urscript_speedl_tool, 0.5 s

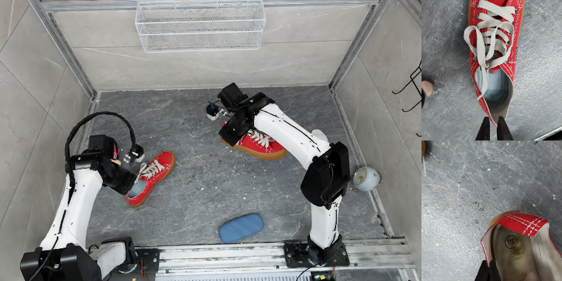R 58 739 475, -23 95 22, 63 -3 78, 3. L -274 772 317, 13 97 21, 86 0 -52, 10. Camera 900, 0 85 53, 100 1 0

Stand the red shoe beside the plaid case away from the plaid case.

speedl(in_tool([0.065, 0.090, 0.061, -0.41, 0.19, 1.22]), a=5) # right
rq_move(255) # right
speedl(in_tool([0.000, 0.000, 0.000, 0.00, 0.00, 0.00]), a=5) # left
rq_move(229) # left
